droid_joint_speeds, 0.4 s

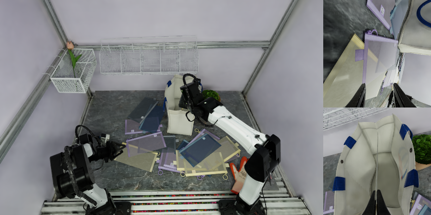R joints 36 104 100 -38 26 37, 454 -77 268, 79 1 -61, -15 -97 -21, 3. L joints 25 92 37 -26 58 -10, 282 275 62, 42 -74 -53, 27 -46 85, 41. Camera -109 70 900, 63 -2 -78, -2 -100 0

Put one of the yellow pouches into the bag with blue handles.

[-0.04, 0.13, 0.12, -0.12, -0.11, 0.03, 1.00, 0.00, 0.00, 0.00, 0.00, 0.00, 0.00, 0.56]
